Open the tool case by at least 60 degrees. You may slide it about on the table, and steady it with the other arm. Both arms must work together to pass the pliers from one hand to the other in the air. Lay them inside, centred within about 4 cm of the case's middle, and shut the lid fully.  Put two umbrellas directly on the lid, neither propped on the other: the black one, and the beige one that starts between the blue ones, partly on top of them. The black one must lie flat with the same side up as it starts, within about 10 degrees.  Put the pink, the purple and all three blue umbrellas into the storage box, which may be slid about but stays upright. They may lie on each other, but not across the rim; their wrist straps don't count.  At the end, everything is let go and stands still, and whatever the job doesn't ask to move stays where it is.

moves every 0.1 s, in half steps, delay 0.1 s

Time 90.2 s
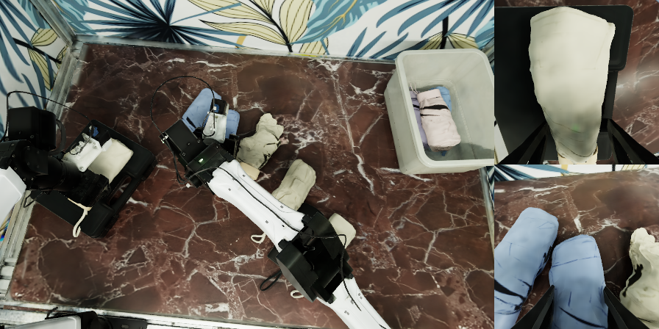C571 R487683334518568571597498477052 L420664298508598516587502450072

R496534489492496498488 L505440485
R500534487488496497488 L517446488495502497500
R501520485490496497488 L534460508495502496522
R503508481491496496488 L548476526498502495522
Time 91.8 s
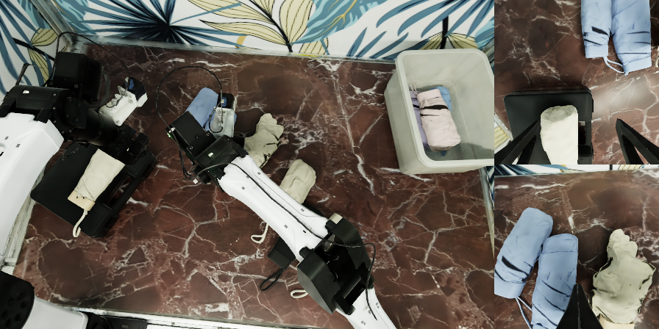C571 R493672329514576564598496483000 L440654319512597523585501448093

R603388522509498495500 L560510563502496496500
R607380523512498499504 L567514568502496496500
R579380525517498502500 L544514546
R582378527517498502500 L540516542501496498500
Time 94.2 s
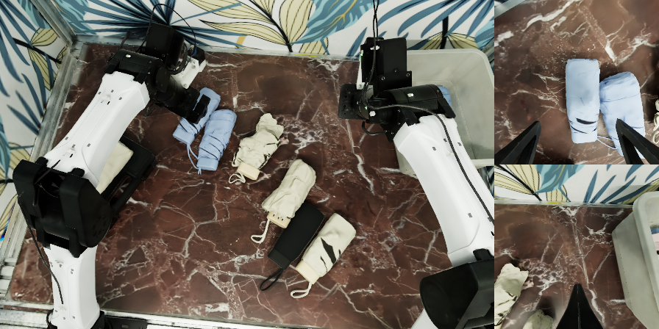C571 R562648339510582556599492493000 L468667348517594529586500449093

R613402493515494492500
R610404494516492490500
R610410494514492489500 L499496502
R610414494514492489500 L500496500
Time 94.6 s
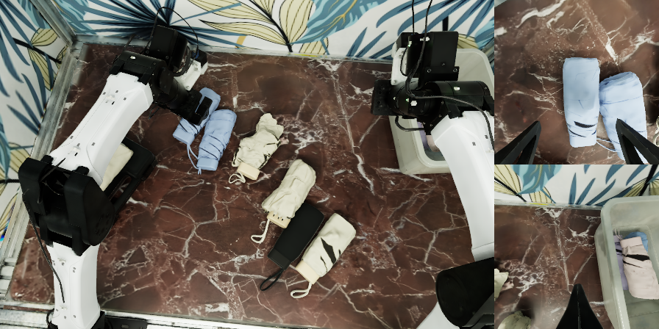C571 R579646340509583555600492495000 L469669348517595528586500449093

R609420496514492489500
R607432495510492489500
R607444495508492488500
R606454497505492489500
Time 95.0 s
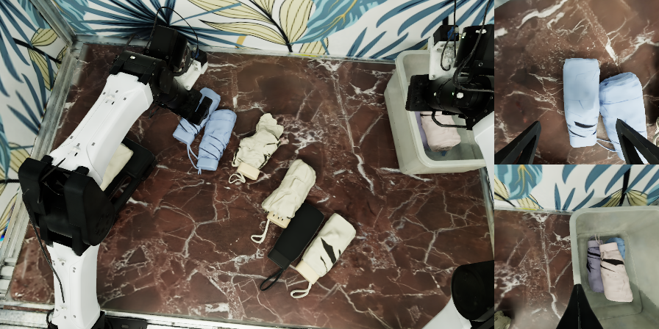C571 R592642341509582557600491497000 L469669348517594528586500450093

R604464493503492488500
R596464491501492489500
R577460489503494490500
R563456489503494488500
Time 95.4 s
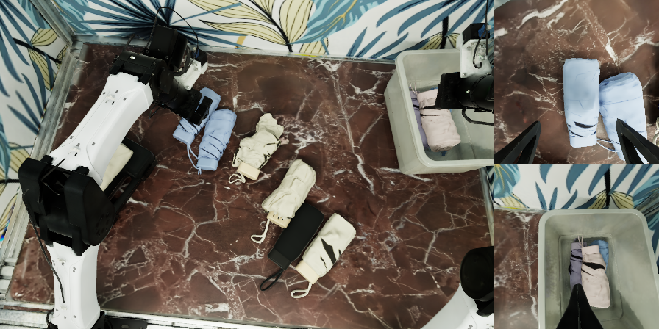C571 R607642343508582557600491499000 L469669348517594528586500450093

R554456484505496489500
R552456485505496489500
R549456486504496491500
R549454486504498491500
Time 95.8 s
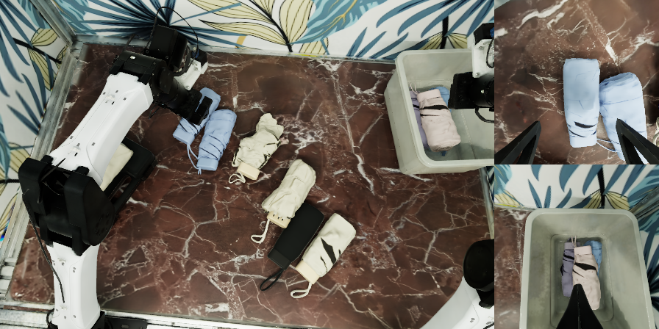C571 R613643343507582556599490503000 L469669348517594528586500450093

R547456485504500491500
R542458483504500491500
R539456484505500489500
R541456485505500489500
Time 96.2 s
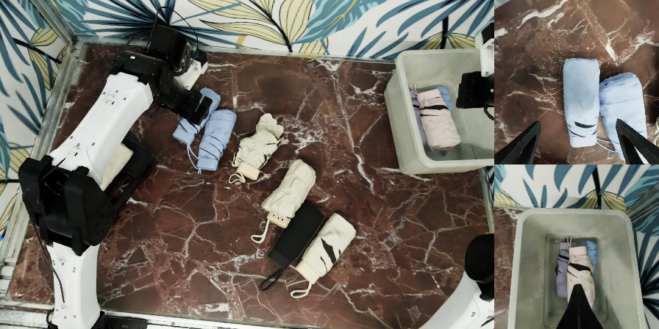C571 R617643343506583556599490504000 L469669348517594528586500450093

R540454486505500489500
R536454486507502490500
R530456484504502491500
R526456484504502491500
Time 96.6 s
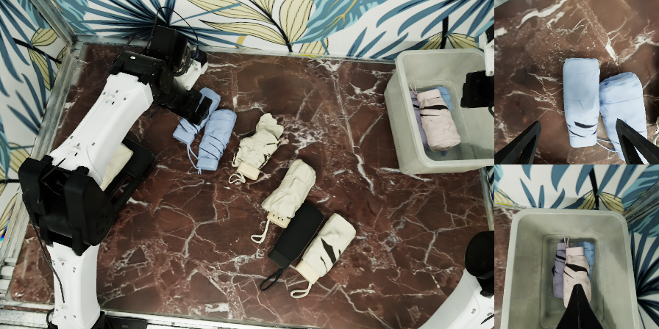C571 R619643344506582556599490504000 L469669348517595528586500450093

R526456484506502492500
R526456484506502492500
R523458485506502492500
R515458487506502492500
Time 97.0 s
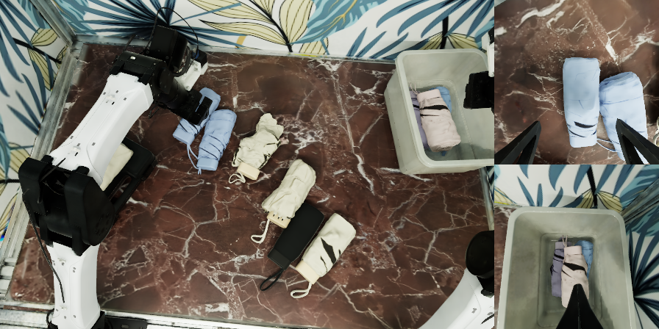C571 R620642343507583556599489504000 L469669348517595528586500450093

R506458492508502493500
R501460494507500495500
R500468496506502496500
R501488498
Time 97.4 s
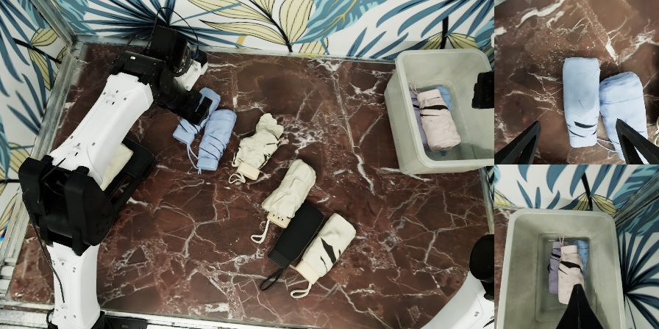C571 R622639342508582557599487504000 L469669348516595528586500450093

R501504503
R503512504
R501512503
R501512503
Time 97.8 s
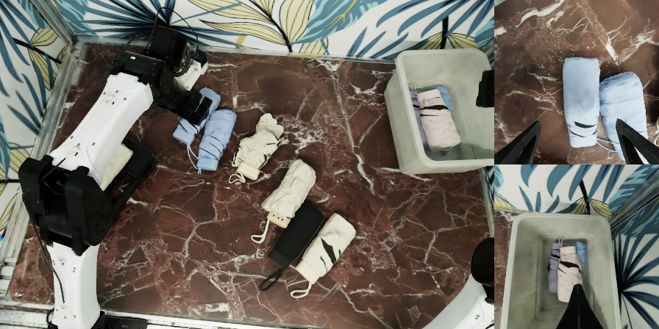C571 R622636341510580559599486503000 L469669348516595528586500450093

R501512503
R501512503
R501512503
R501512503
R501512503
R501512503 L497514496500498500494
R501510503 L495528493500498500494
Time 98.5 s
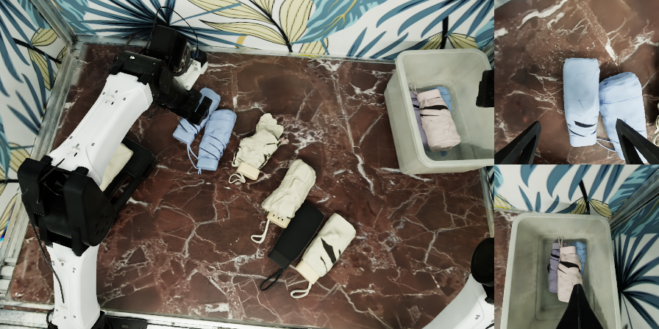C571 R622636341510580559599486503000 L469669348517594528586500450092

R501510503 L494540495500498500492
R501510503 L498542504503498499495
R499510502 L499538511
R499504502 L501534512
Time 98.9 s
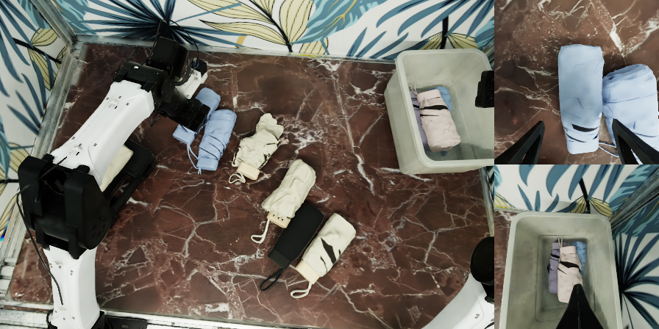C571 R623637342510581558599486503000 L468675346516595527586500449084

L500526513
L501518512
L501512512
L499510506
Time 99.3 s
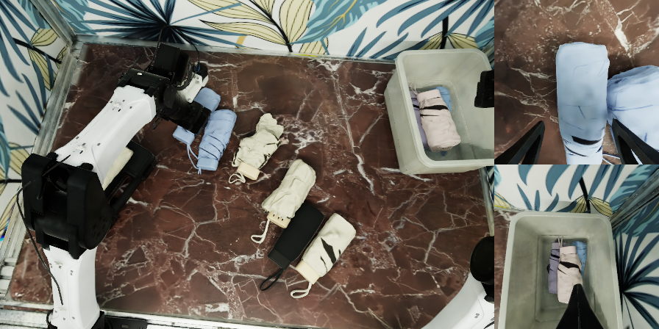C571 R623637342510581558599486503000 L468679346516594528586500449084

L497512505500498500495
L493518505497498501495
L491524505497498501492
L490532506497498501494
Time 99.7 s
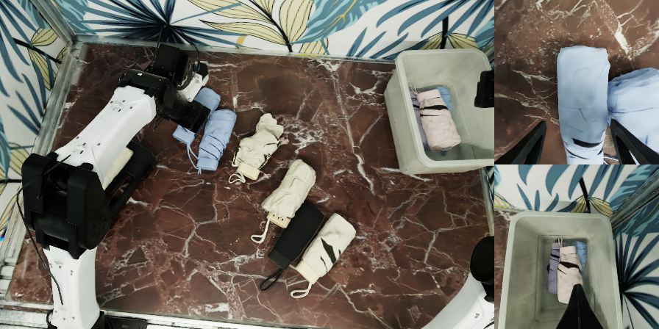C571 R623637342510581558599486503000 L468678347517594529586501449078

L491544505497498501492
L491554505497500501495
L490550502496500500488
L491540505497498501488
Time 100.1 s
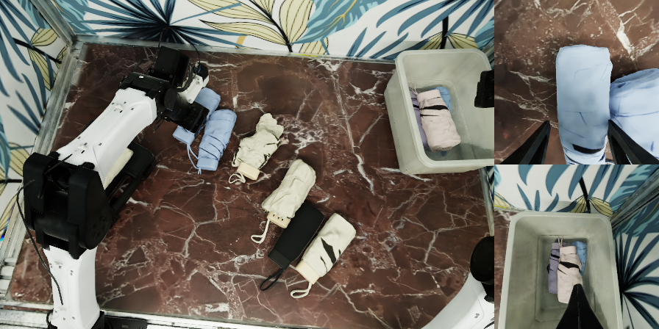C571 R623637342510581558599486503000 L469680347517594530586501449068

L491536505496498503488
L489536504495498502488
L490534502495498502488
L490534502495498502488
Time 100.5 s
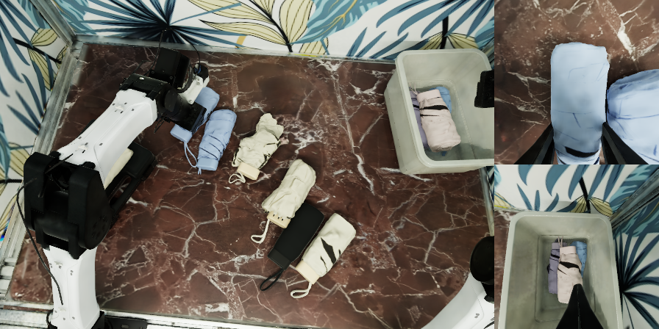C571 R623637342510581558599486503000 L469681348517594531586501449051

L490534502495498502488
L491532500495500502488
L491530500495500502494
L492528498495500502494
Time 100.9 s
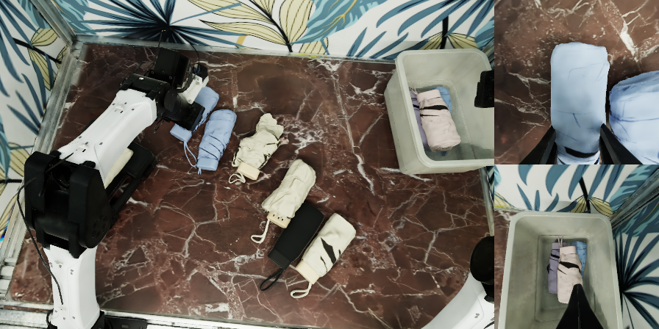C571 R623637342510581558599486503000 L468681348518593531586501450046

L493512496494500504494
L494498495494498504504
L493458492494498504500
L495422488494496504500
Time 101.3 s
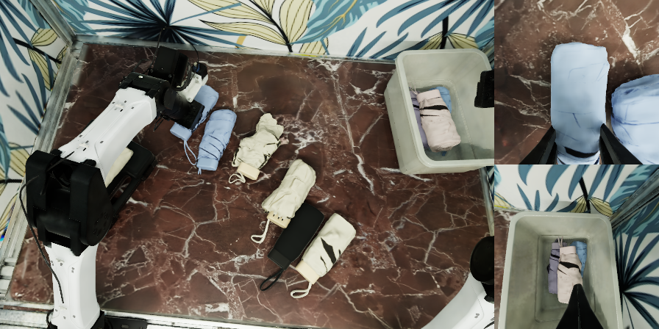C571 R623637342510581558599486503000 L468681349518593531587500450046

L498398477496492505500
L506382470499490502500
L518398446503488499500
L524402429506484496500
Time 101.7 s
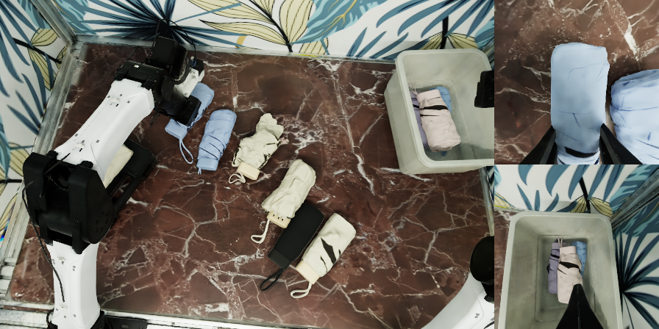C571 R623637342510581558599486503000 L466677347513596526589501454046

L539404417512484495500
L549406419517482493500
L549416428520480492500
L544426433520478492500
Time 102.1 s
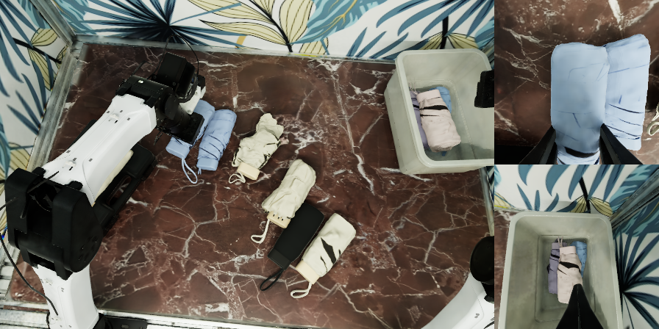C571 R623637342510581558599486503000 L468674334509597522591501459046

L539432434520476492500
L540436428518476491500
L542440423518476491500
L546442420515478492500
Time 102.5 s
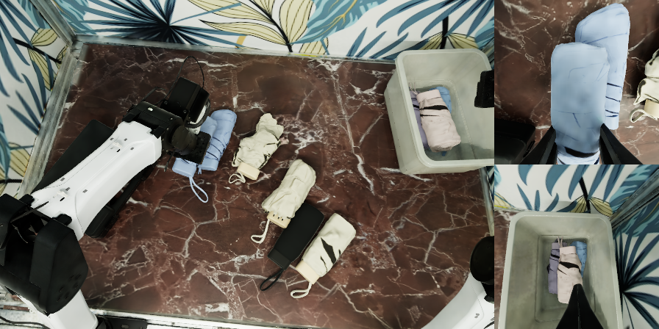C571 R623637342510581558599486503000 L473672320505596526595504469046

L544448419513478491500
L538452418512476493500
L532454417512474493500
L529456414511474492500
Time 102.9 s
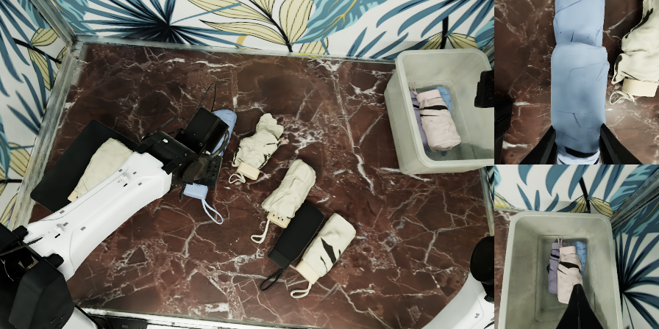C571 R623637342510581558599486503000 L479670307503596528597504477046

L529456414511474492500
L525456417512474495500
L523458418512472495500
L519462416512472495500
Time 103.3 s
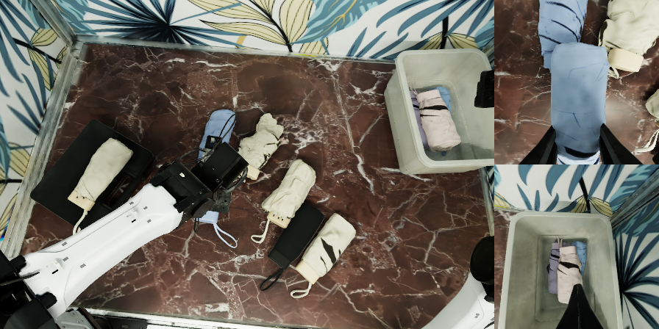C571 R623637342510581558599486503000 L485670293501596529599504486046

L513470419511472496500
L508474428511474496500
L503474448511476496500
L499476462511478496500
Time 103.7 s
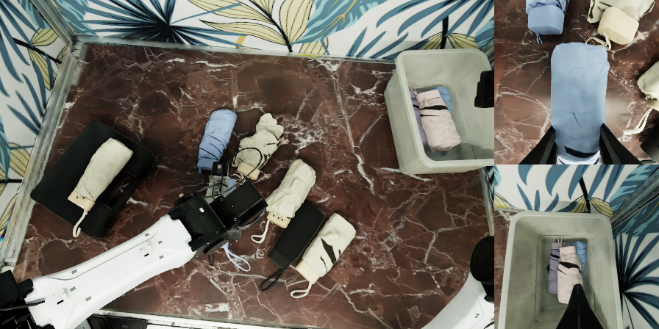C571 R623637342510581558599486503000 L489672280497596529600504495046

L497476470512482495500
L496476471511486496500
L497476474511488496500
L501472480512490495500
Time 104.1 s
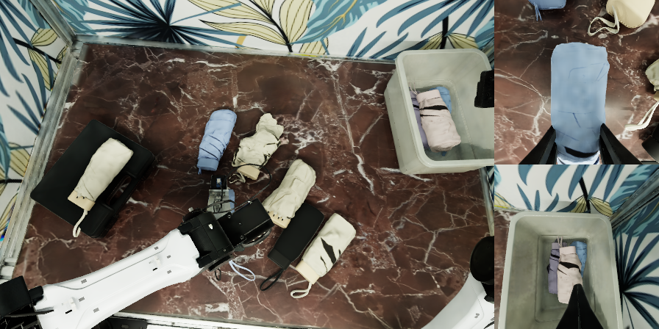C571 R623637342510581558599486503000 L489674275495596529600505501046

L500472487513492495500
L500472487511494496500
L500472487511494496500
L500474487511494496500
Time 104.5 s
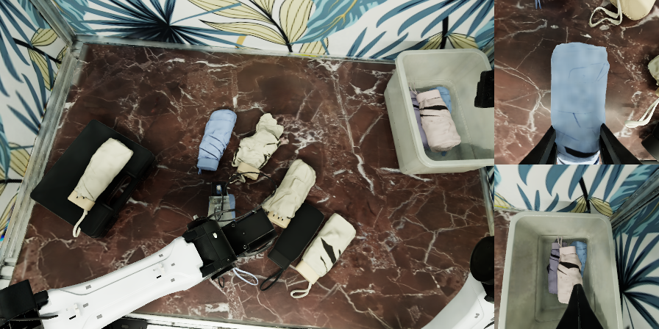C571 R623637342510581558599486503000 L490675273494595529600505505046

L499474488511496496500
L496474494510496498500
L495470497510498498500
L496470500510498498500
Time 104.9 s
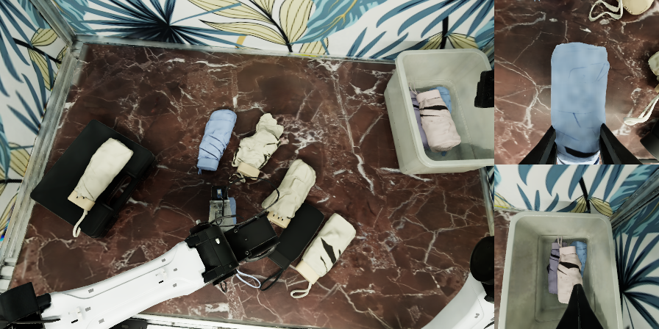C571 R623637342510581558599486503000 L491676271494595529600504507046

L496470500510498498500
L496470500510500498500
L496470500510500498500
L496476500508500497500
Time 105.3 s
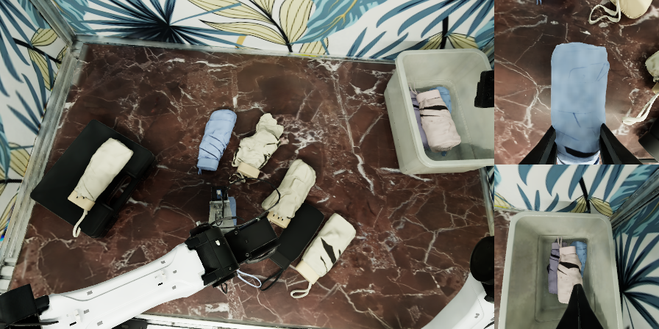C571 R623637342510581558599486503000 L491675271494595531600504507046

L494486499
L492498498
L495504497
L499504497
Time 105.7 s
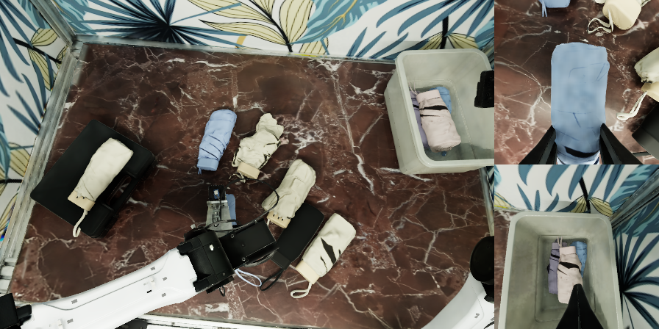C571 R623637342510581558599486503000 L491672271496594535600502508046

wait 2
L500508500502500501500
L502514501504500500500
R492500494 L500530500513500502500
R485502490498498504500 L505540504521500502500
